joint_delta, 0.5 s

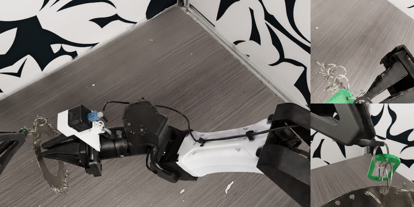R joints 26 111 59 54 -34 3, 424 24 219, 48 87 1, 87 -48 -4, 12. L joints -14 113 114 -51 44 17, 439 62 286, 24 -79 -56, -80 -49 34, 17. Camera 136 -4 753, 41 -30 -86, -59 -81 0

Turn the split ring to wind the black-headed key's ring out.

R495489515492507495499 L500503496483518500496
